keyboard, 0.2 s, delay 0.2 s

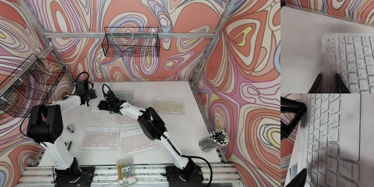R -279 733 470, -70 62 36, 71 64 27, 76. L -384 703 568, -11 70 71, 97 -8 24, 26. Camera 797, 0 78 63, 100 0 0

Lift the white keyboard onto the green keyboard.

R> d28 f1 w16 e2 x1 L> d32 w20 e2 x7
